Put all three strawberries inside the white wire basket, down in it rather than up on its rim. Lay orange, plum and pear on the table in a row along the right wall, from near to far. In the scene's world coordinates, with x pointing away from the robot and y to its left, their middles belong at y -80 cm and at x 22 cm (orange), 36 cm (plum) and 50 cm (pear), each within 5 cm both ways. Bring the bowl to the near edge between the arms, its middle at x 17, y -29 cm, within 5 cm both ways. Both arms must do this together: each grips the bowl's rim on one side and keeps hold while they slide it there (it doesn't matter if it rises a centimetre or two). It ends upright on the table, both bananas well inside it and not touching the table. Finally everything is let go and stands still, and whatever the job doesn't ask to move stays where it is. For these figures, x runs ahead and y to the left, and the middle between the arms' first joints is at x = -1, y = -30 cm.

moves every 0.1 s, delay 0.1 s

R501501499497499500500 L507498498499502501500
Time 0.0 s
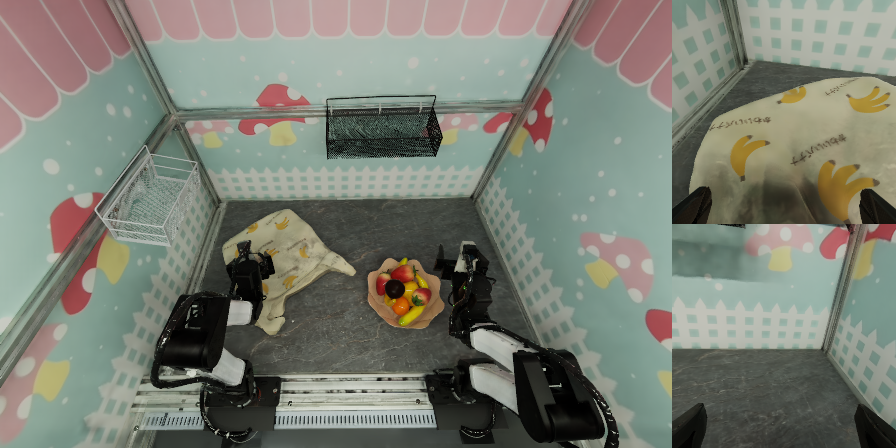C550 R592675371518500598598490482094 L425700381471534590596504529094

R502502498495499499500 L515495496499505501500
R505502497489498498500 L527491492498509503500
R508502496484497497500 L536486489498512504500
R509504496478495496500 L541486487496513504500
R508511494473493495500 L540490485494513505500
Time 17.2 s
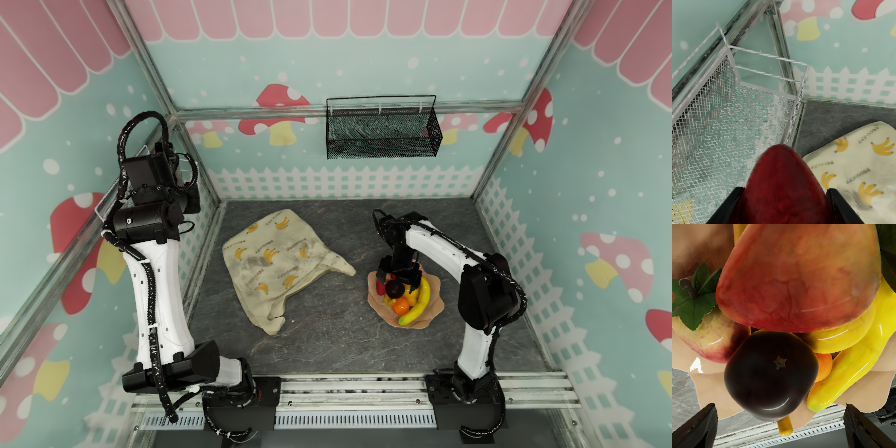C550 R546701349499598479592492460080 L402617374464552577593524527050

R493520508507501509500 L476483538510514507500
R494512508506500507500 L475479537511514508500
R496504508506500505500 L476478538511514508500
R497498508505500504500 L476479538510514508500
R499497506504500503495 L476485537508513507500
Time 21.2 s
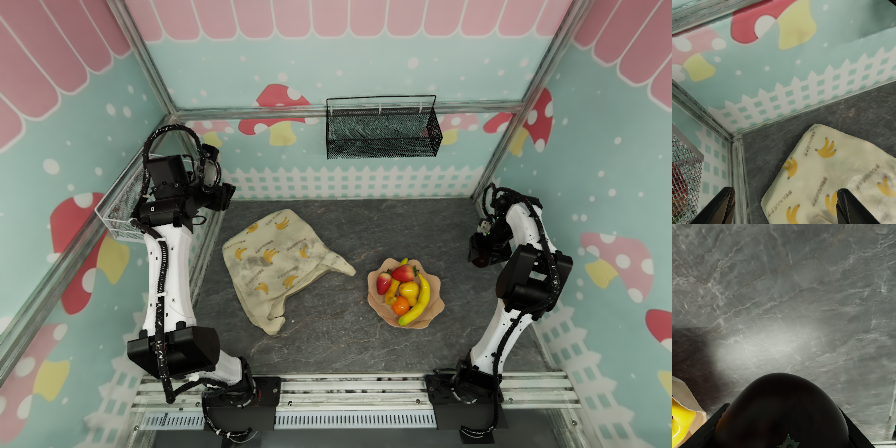C550 R617697371494600493598505480060 L423628391512550586594522474064

R535526513502488498500 L545505492502511498500
R530533512502486498500 L545506492502511498500
R525537512502485498500 L545505492502511498500
R519542509501487499500 L544506492502511498500
R515544507500489499500 L543505491502511498500
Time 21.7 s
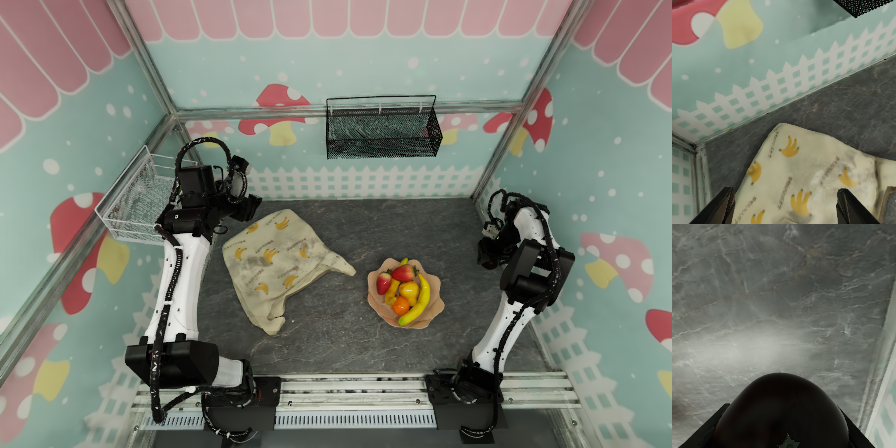C550 R629707374496600494600504493060 L441635388526552581589519460064

R512543505500491499500 L543505492502511498500
R509530505501494498500 L543506492502510497500
R507520505501496499500 L543507492502510497500
R506511504 L542507491502510497500
R505508503501499499522 L542506492502509497500
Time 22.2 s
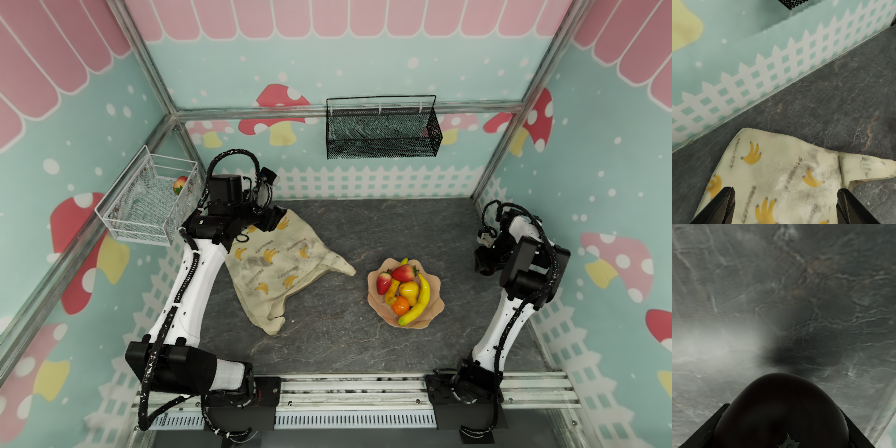C550 R631718375497600494600503502060 L458642385539555574583515446064

R504508500500500500522 L542506492502509498500
R503508499499500500514 L542506492502508498500
R503499498 L541508493502508498500
R502491498 L540510494502507498500
R502484498 L539511496501507498500
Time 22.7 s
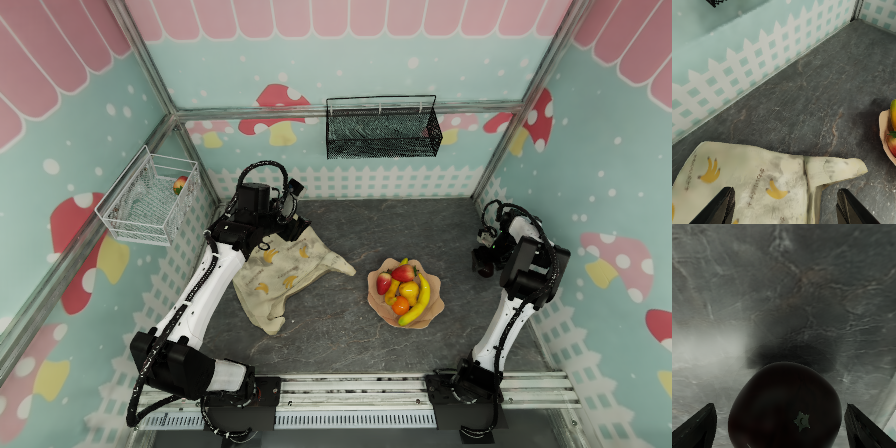C550 R632719376498600495600503503081 L475648380550556566575512434064

R497471499502499501500 L540513497500507498500
R493461498505497501500 L541516498500507498500
R488453496507495501500 L541520498499507499500
R482446494512493501500 L541521497499506499500
R475446492515490502500 L541518498499506499500
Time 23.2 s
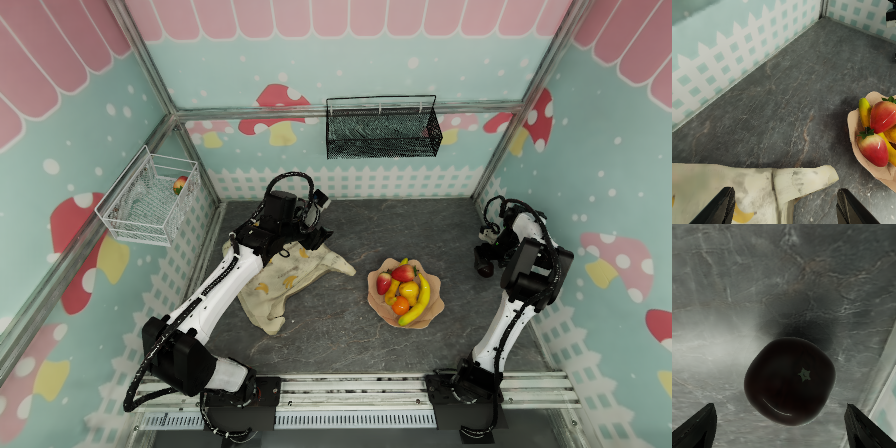C550 R631710375498600497600502505081 L491655377558557559566509426064

R469455485516489503500 L541518497499506499500
R467463484517487504500 L542519498499506499500
R466469483518487504500 L542520497499506499505
R466470485519486504500 L542520497499506499505
R467470485520486503500 L542520496499506499500
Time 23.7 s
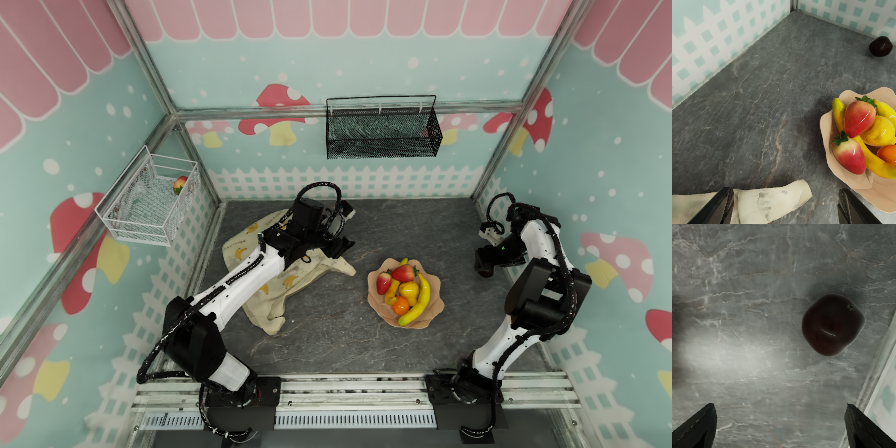C550 R621696365494599513598504517081 L508663374563559550558506419066

R467470485521486503500 L542519497499505499500
R473476490517488503500 L543517497499505499500
R480481496514490502500 L544515497500505498500
R486486501511492502500 L544510499501506498500
R490492502508495502500 L545508499501506497500
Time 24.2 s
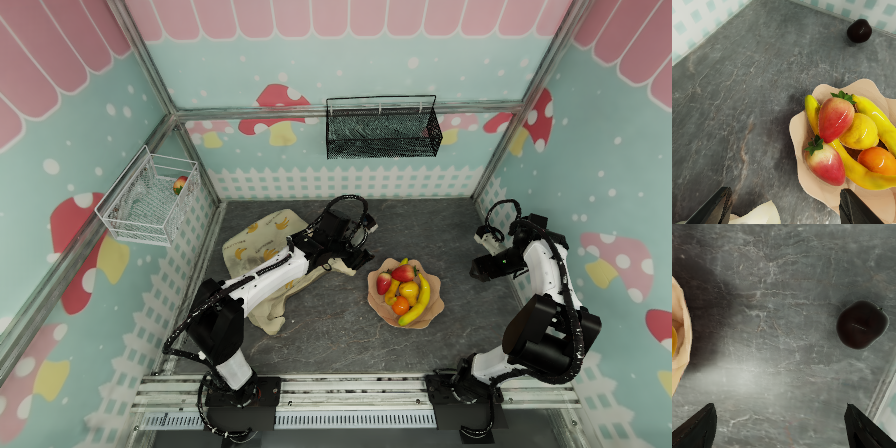C550 R611688357489595529595501531081 L523675370566564540550502414067

R492492503506496502500 L546508499501506497500
R494492505506498501500 L546509498501506497500
R495492505505498501500 L546511496500506497506
R496492505505499501500 L544510496500506497506
R496492505505499501500 L540508497500506497500
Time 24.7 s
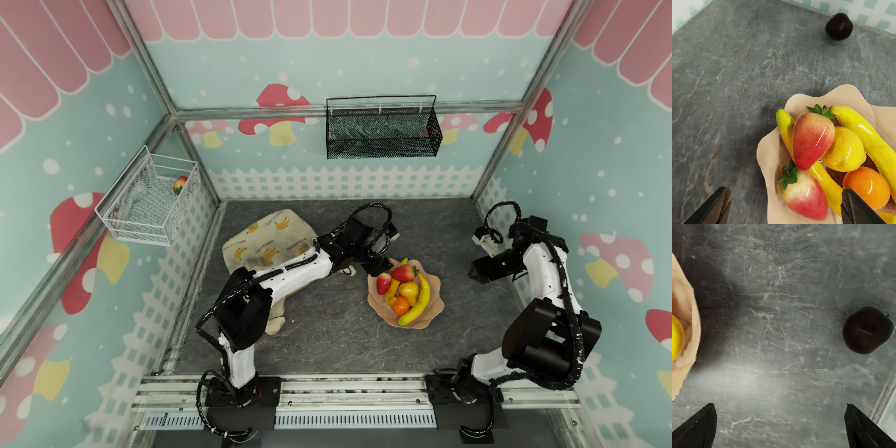C550 R610688357487594530594502533081 L538683368569565532543499410071

R497493504504499501500 L535505497500505497500
R498495503 L524500498501504497500
R499498502 L521498498500503497500
L521498498500504497500
L522500498500504497500
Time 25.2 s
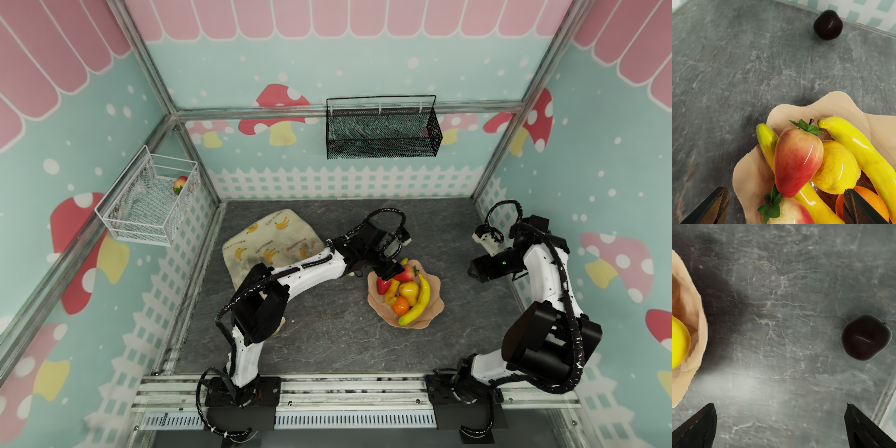C550 R609686358486593534594502534081 L547687367570565529539498408072

L521503495500504497500
L518504494500504498500
L518501496500503497500
L519499497500503497500
L519498498500503497500
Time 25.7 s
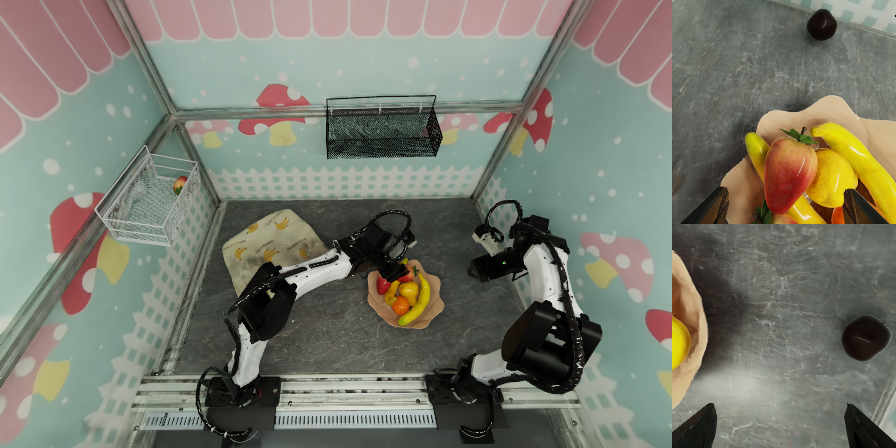C550 R609686358486593534594502534081 L551689366571565526537497407072

L517498498500503497500
L513498497500503498500
L510498497500502498500
L510497497501502498500
L510497497500502498500
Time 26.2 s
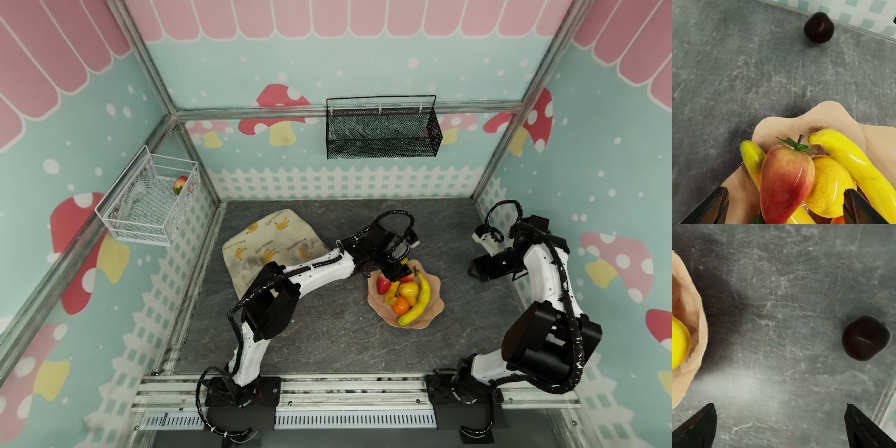C550 R609686358486593534594502534081 L553690366572565526536497407072

L510497497501502498500
L508498498
L505499499
L503499501
L501499501
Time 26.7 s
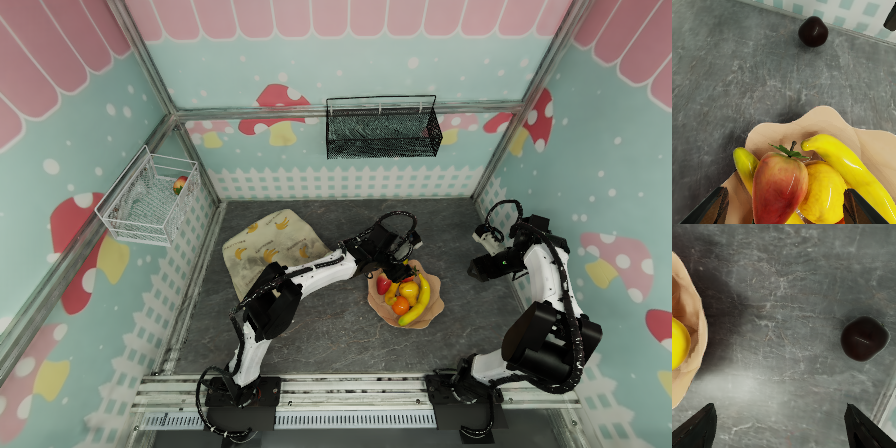C550 R609686358486593534594501534081 L555689366573564525535497406072

hold
hold
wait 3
L500503501499500501500
L501506501498499502500
L504518503495497504500
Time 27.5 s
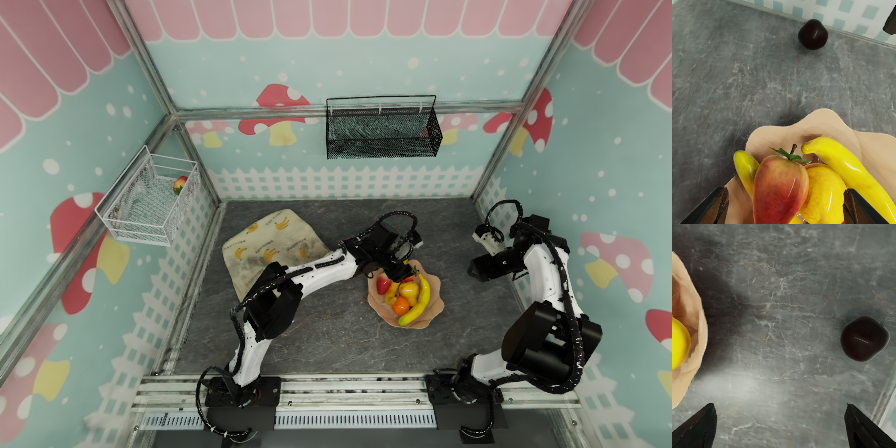C550 R609686358486593534594501534081 L555689366573563525535497406072

L506530504493496507500
L506543504492495508500
L505551502493495509500
L502546501494496508500
L502533502497496505500
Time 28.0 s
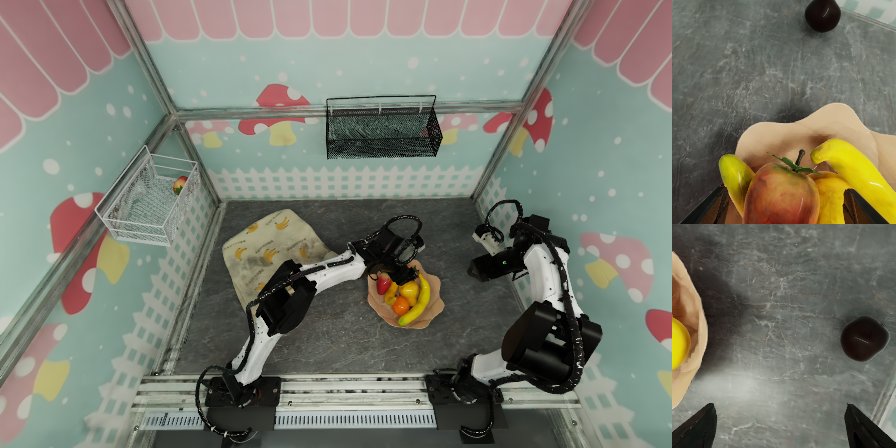C550 R609686358486593534594501534081 L559701367569569522537492408072

L502520503500497502500
L501509504
L499509502
L498510501500498503495
L498510501500498503495
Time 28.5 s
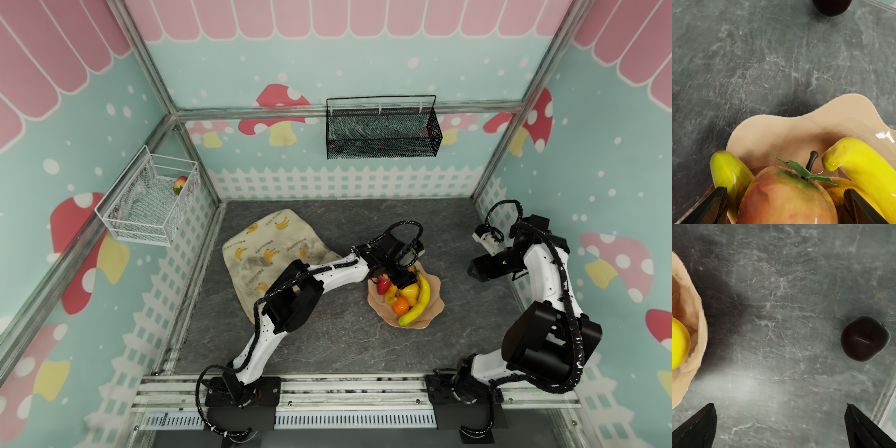C550 R609686358486593534594501534081 L560706368568570522539491408072

L497510501500498503493
L497509500500499503493
L498509500500499502493
L498509500500499502493
L497506500500499502493
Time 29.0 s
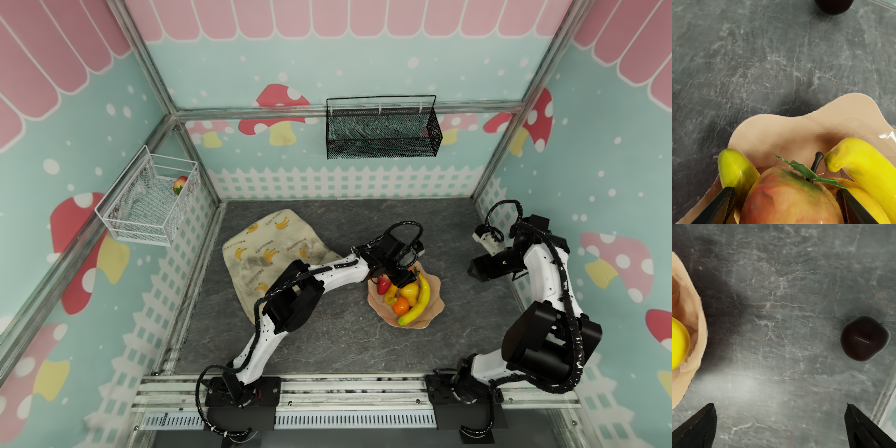C550 R609686358486593534594501534081 L560707368568570523539491408062

L496503500499499502493
R498500499499502500500 L493488499499499502493
R497500499498504500500 L490474499499499502493
R495500499498505501500 L488463498499499502493
R489499499495511502500 L486449499501498501493
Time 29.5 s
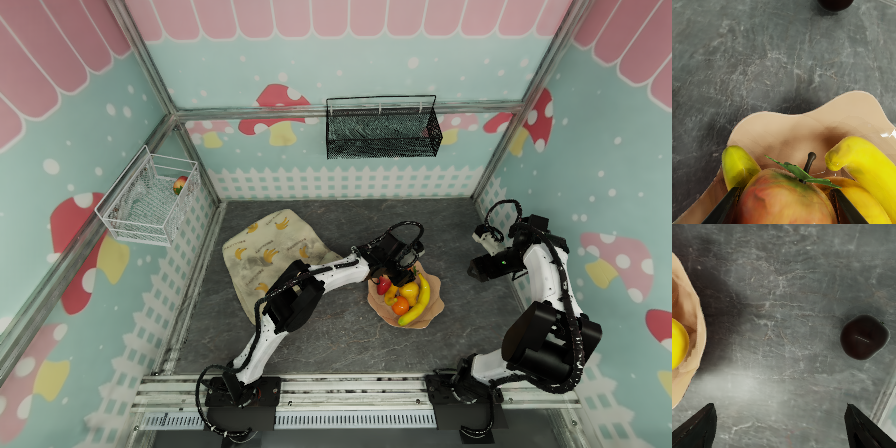C550 R609686358487593533594501533081 L560707367566571522540491409053

R485499499493516504500 L484436500503498499495
R480498498491522505500 L477430501506496498506
R480499497490526506500 L470431502507495497500
R480500496488529506500 L462441501506493498500
R481501495488530506500 L454455501505492499500
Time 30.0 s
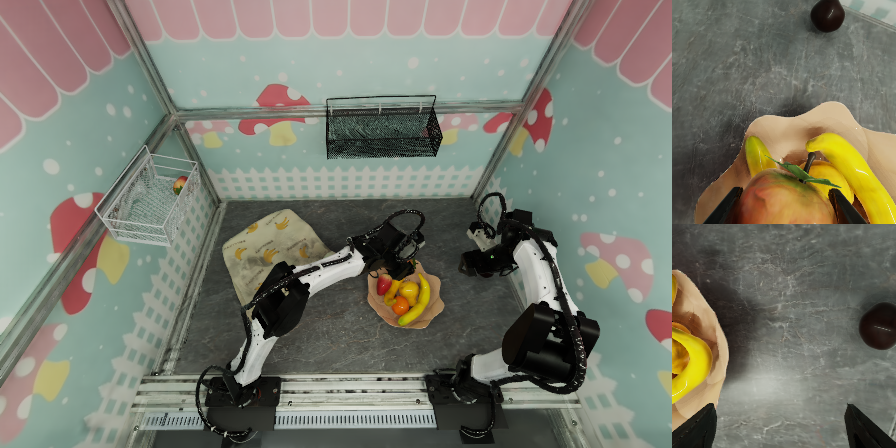C550 R602685359489595528598507516081 L555690366566570526542494409052

R481501495488531506500 L449467502504491501500
R480501494488531505500 L449470502503491501500
R480500495488531505500 L450468502504491500500
R480500495488531504500 L451465501505491499500
R480501494488532504500 L450464500505491499500
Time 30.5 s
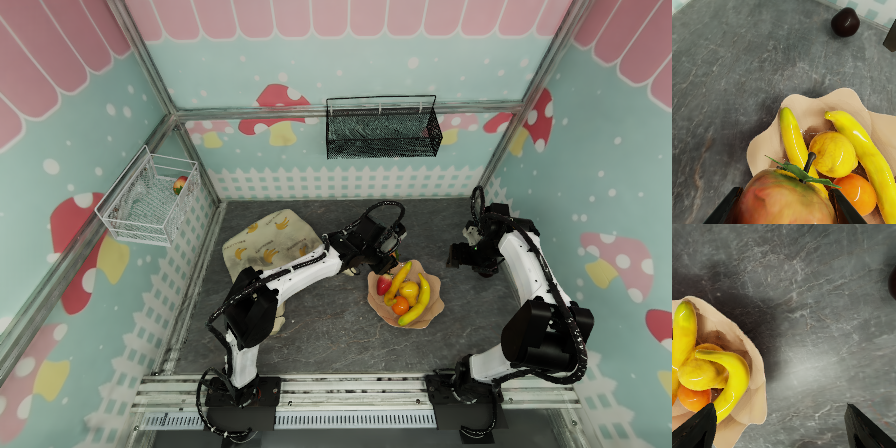C550 R593685359490598518598514483081 L539681367563570534550497414052

R480502494488532503500 L451465500505490500500
R480502494489532502500 L450467500504490500500
R481502494489532501500 L450470499504490501500
R481503494490532499500 L449472498504489501500
R482503494490532498500 L449473497504489501500
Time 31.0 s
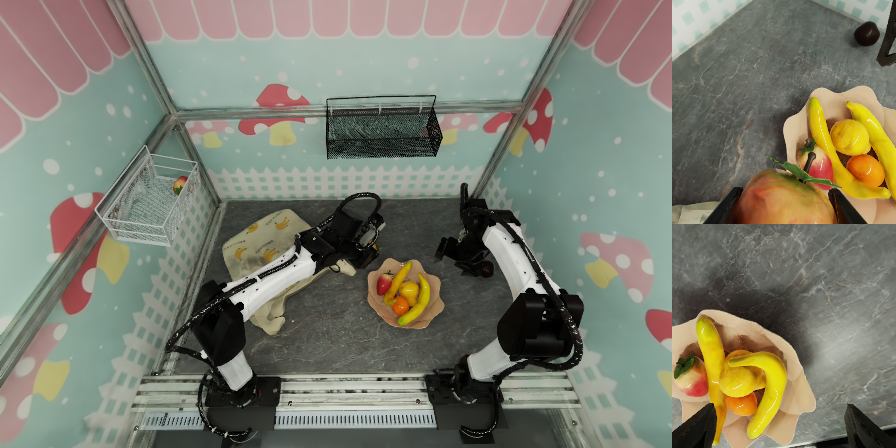C550 R584685359490599510586513450081 L523670368559567545560502420052

R482504494490533497500 L448473496503489501500
R482504495490533497500 L448473497503488501500
R483504495491533496500 L448474497503488501500
R483504494491532495500 L449475496503487502500
R484504493491532493500 L449477495503487502500
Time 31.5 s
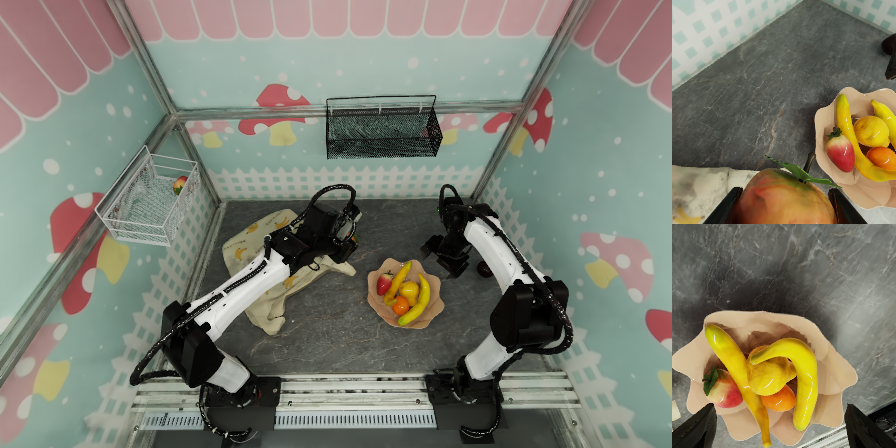C550 R574686359493600502564506423081 L507660368552565556570506429052

R484505493491532492500 L448477494502487502500
R484506493491532492500 L447477494502487502500
R485506493491532491500 L447477494502486502500
R486505493490532491500 L449476494503486502500
R486505492490532490500 L450473494503486501500
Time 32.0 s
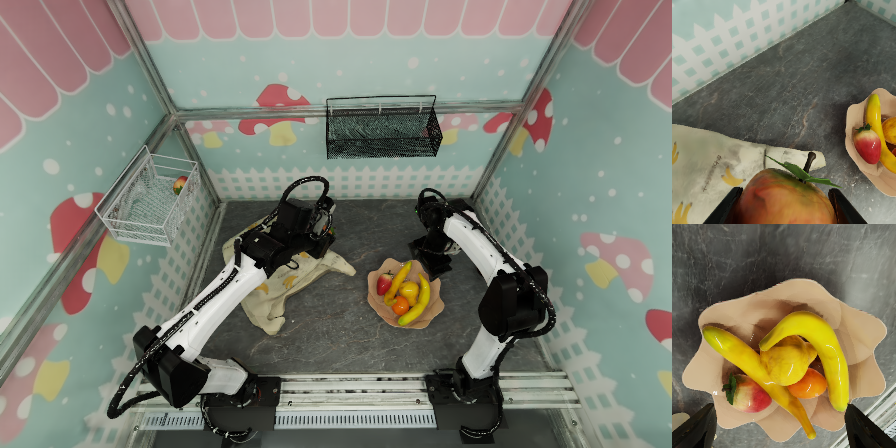C550 R565688359498600494535495406081 L490652369541564565580509440052

R488505491491530491500 L450470494504486501500
R490504489491527491500 L449467494505485501500
R494503489492522492500 L456470493505487501500
R499501490494516493500 L456470492504487501500
R502501490495511494500 L455471492504486501500
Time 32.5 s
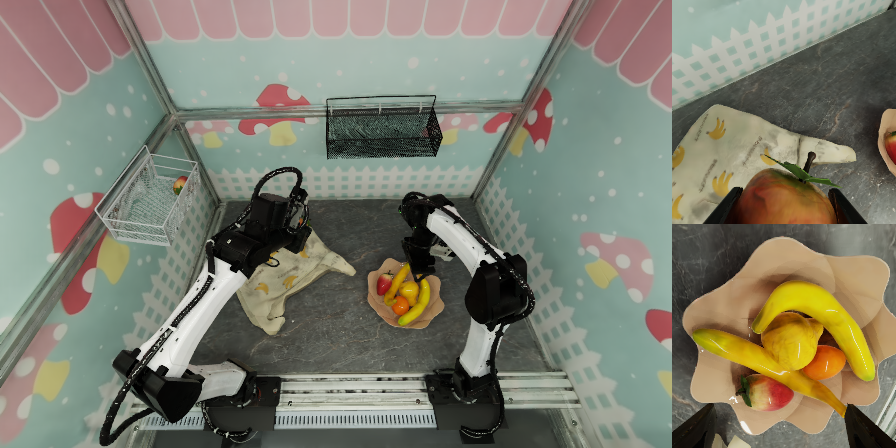C550 R559690359501599487506487401081 L474645369529562573588512455052

R503501490495507495500 L451470492504485501500
R503501491496505496500 L450469491505484502500
R504502492496503496500 L450468490505484502500
R504502491496502496500 L451469490504484502500
R504502491496501496500 L450470489504483502500
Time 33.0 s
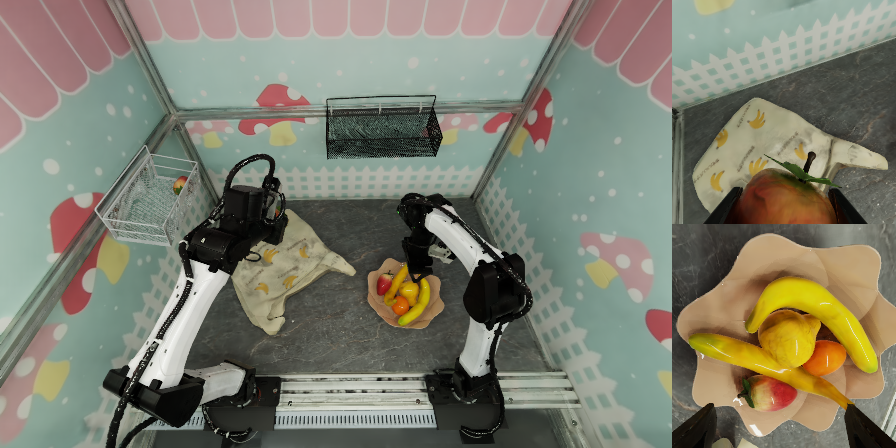C550 R558690359501599486498486401081 L458636370514560579595515472052

R504502492496501496500 L450470488504483502500
R504502493496501497500 L452473488503483503500
R504502495497501497500 L452474489503483503500
R503501497 L452475490502482503500
R502500498 L453478491501482503500
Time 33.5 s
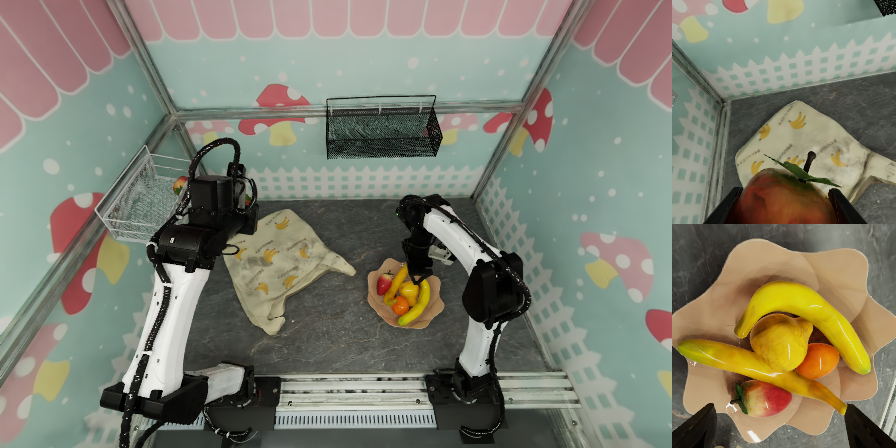C550 R559690357504598482497482402081 L440625369495556583598518493052

L453479491501482503500
L456481490501483503500
L461482490501485502500
L467484490501487502500
L478490490500491501500
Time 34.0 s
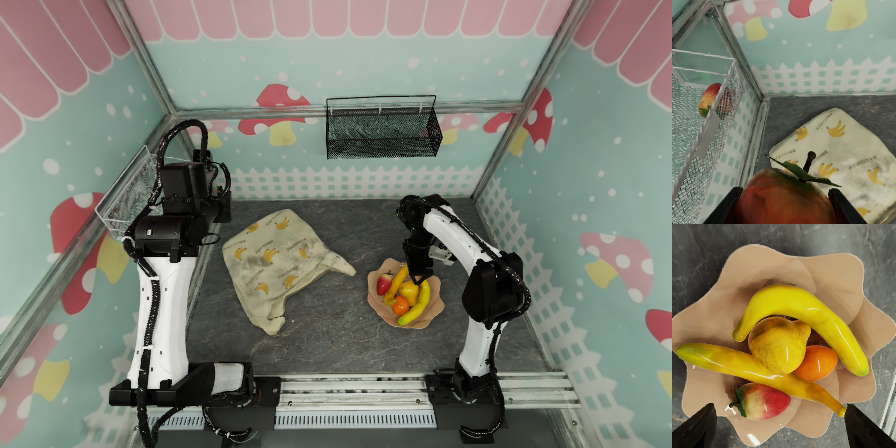C550 R559690357505598482496482402081 L424617369477554581597521514052

L482492490500493501500
L483492490500493501500
L482490491501493501500
L484490491501493501500
L486492491501494501500
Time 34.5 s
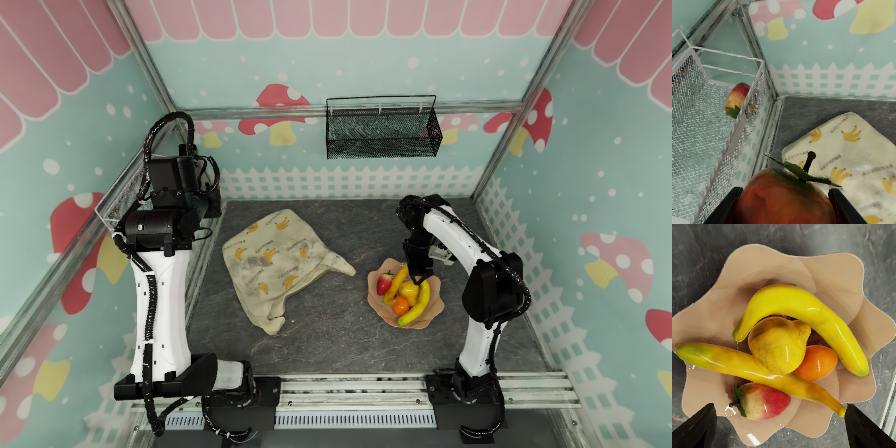C550 R559690357505598482496482402081 L418614369471553579595521521052

L486492491501494501500
L486492490501494501500
L486491491501494501500
L489493491501495501500
L491494491501496501500
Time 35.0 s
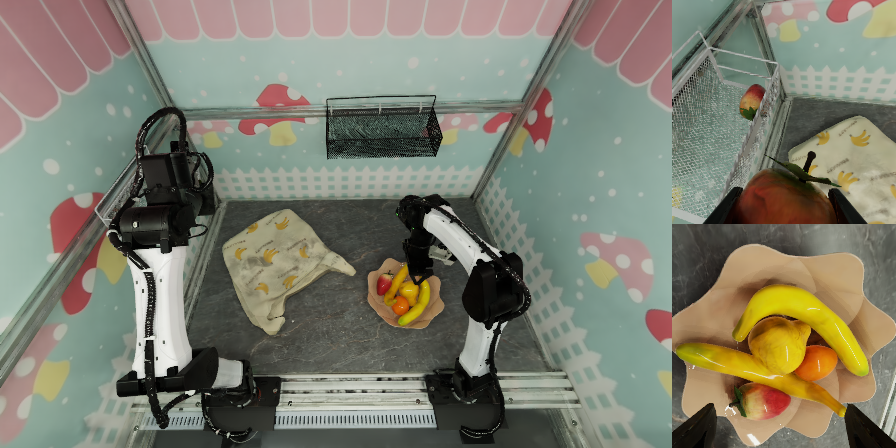C550 R559690357505598482496482402081 L415613369467553578594522526052

L494496491500497501500
L494496491
L494496491
L495496491
L496496492
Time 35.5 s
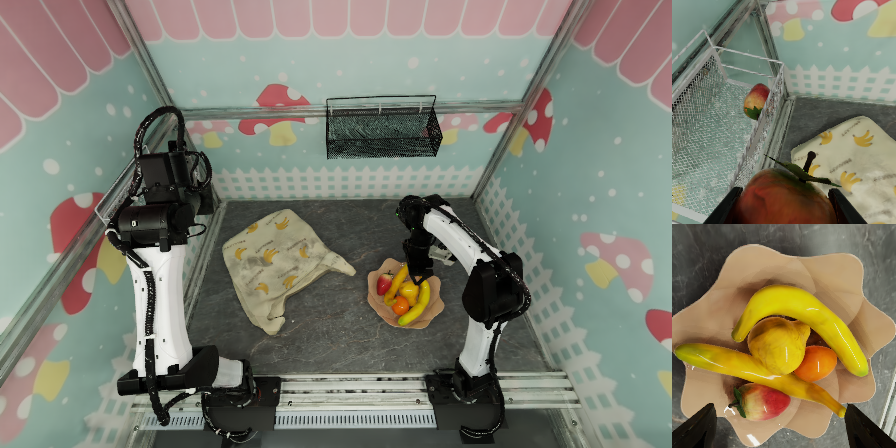C550 R559690357505598482496482402081 L414613369465553577594522527052

L498495493
L499495494
L499495495
L500496496
L500498498
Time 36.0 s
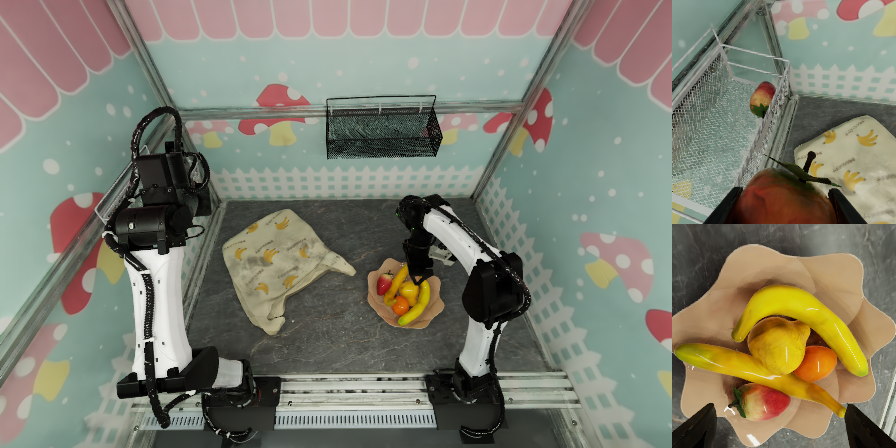C550 R559690357505598482496482402081 L413612367464553577593523528052

hold
hold
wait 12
R500503499501499501500 L497501504500501500500
R500505499 L493501506501502500500
R500516497505499503500 L483501515501505501500
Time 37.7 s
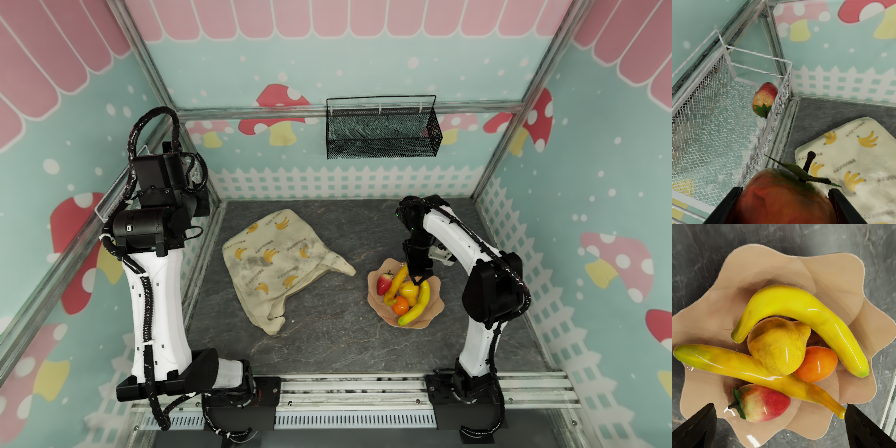C550 R559691357505598481496481402081 L412611367463552577593523529052

R500523496510499506500 L476501523502509502500
R499531496513499508500 L471501531503512503500
R497534502516499509500 L471501536504516504500
R495536509518499510500 L474500538504517504500
R494534513515499508500 L475499538505518504500
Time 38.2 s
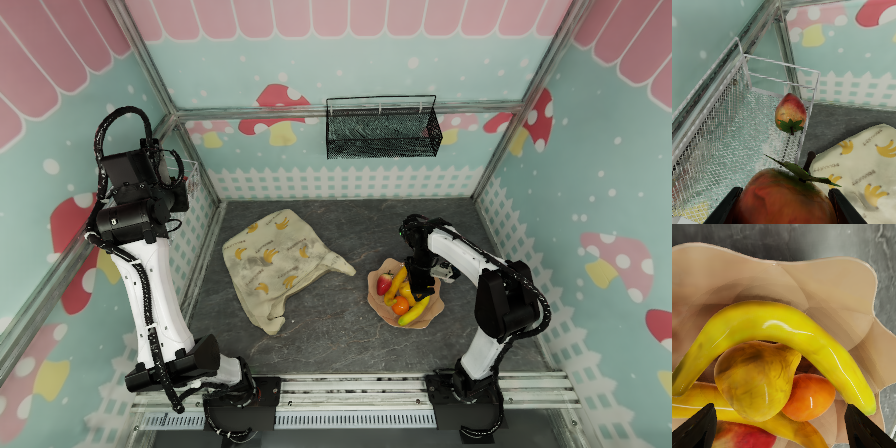C550 R561704349502599486498486401081 L398612372465550579593524527052

R493529517513499506500 L475496538505519504500
R495529513508499504500 L475491535507518505500
R496521511505499503500 L477496533506517504500
R497513510504500502500 L480505531504517502500
R497508509 L482511529502516501500
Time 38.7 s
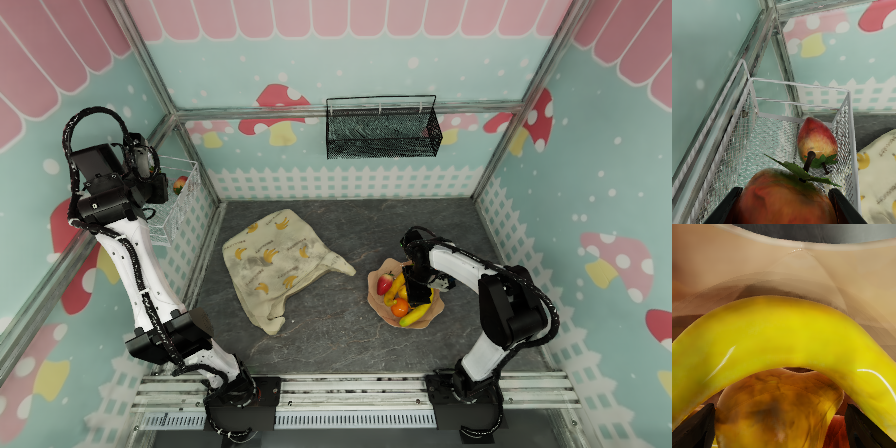C550 R560715351496600497499497400081 L383615384475549584596525514052

R499506506501500501495 L488521524498513499500
R499506505501500501495 L495530519495510498500
R499505504501500501493 L502524513496508498500
R499505504501500501493 L503531509494506497500
R500504504500500501493 L502540509492505495500
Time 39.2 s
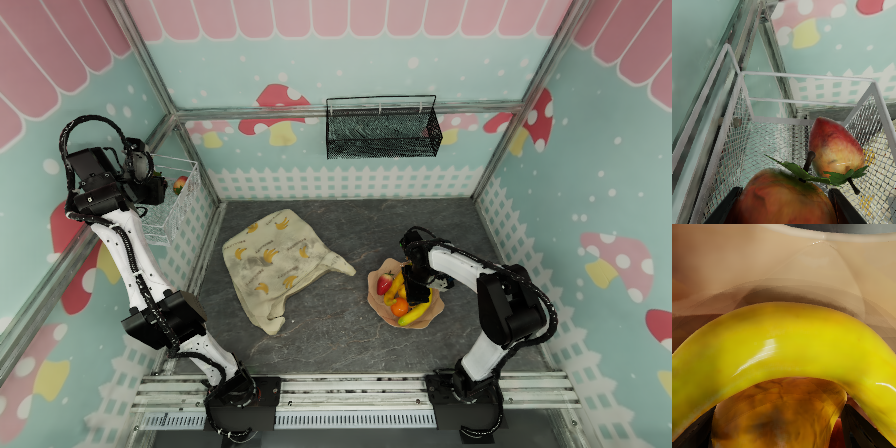C550 R560716352496600498499498400075 L378624390484553583597524504052

R500504504500500501493 L501537509493504495500
R499502503500500501493 L501524508496503497500
R499500503500500500495 L502513507498503498500
R499489502500500500495 L503507507500503499516
R499479502500500500506 L502506506500503499516
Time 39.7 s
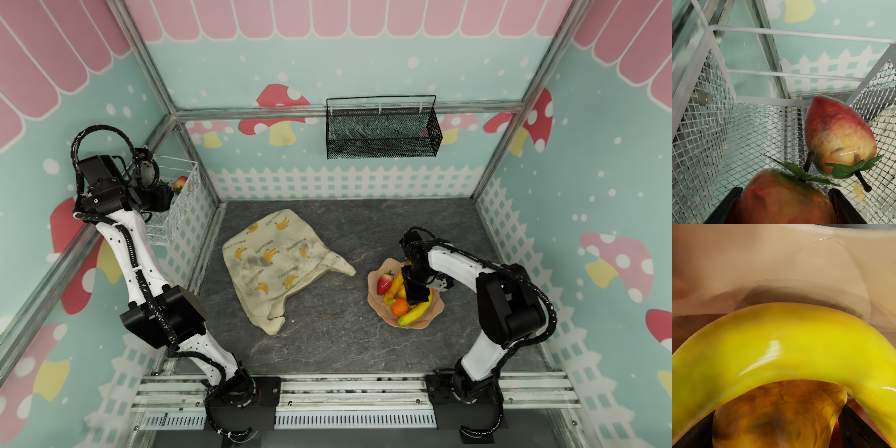C550 R559716352495600498499498400072 L377633391487559579598520501054

R500465502501497500500 L502506506500503499511
R501454502501495500500 L502506506
R502446500503489500500 L502500505501503500500
R504442498503484500500 L502493505503502501500
R506450495503485500500 L502490503503502501500
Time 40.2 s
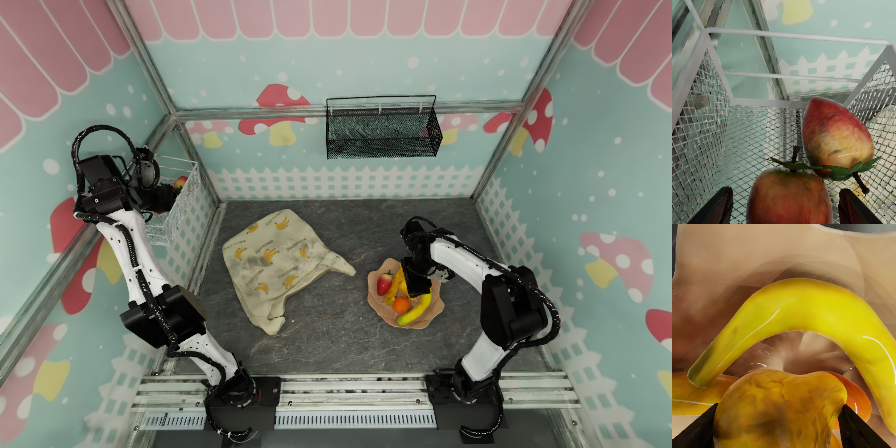C550 R558705355495600500505500400072 L378633391488559580598520500066

R517461501502484498500 L505474501507502503500
R528470508502484496500 L507460500510502504500
R535473516504483496500 L509450498512501505500
R538481522505483495500 L520455495509501503500
R539491523504484494500 L531466492506502500500
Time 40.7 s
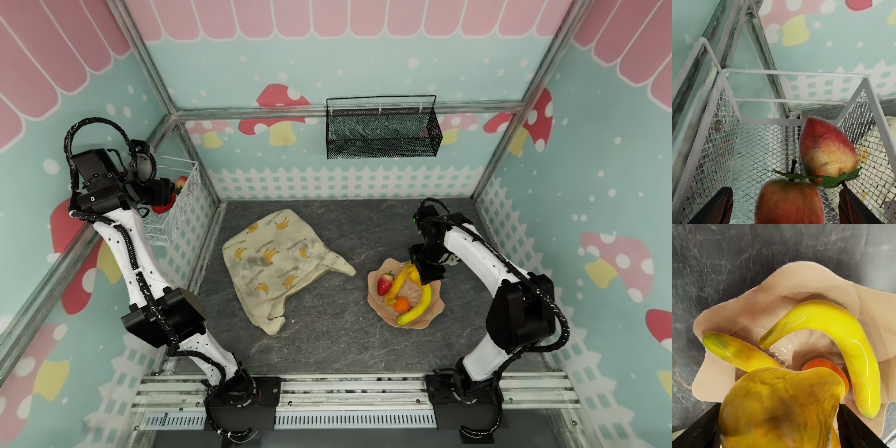C550 R565693359494600505523506403071 L379624392488552584597523500066

R539498525503486493500 L539475489502502497500
R539499528504486493500 L548483484499503495500
R538496531505487493500 L549487480498502494500
R538495533507487494500 L549491478497501493500
R539494534507487494500 L548499479495501492500
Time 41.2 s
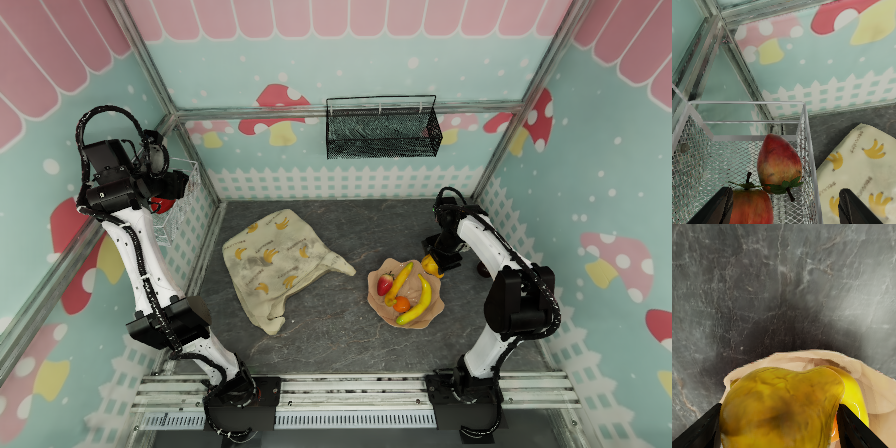C550 R579694368498600506537506407070 L394618391495551586598520494066

R540495534507487494500 L547506481493501492500
R539495535507487493506 L544512482492501492500
R539496535507487493500 L543515482492501493500
R539496535507488493500 L542514481492500494500
R540495535507488494500 L541512482493500494500
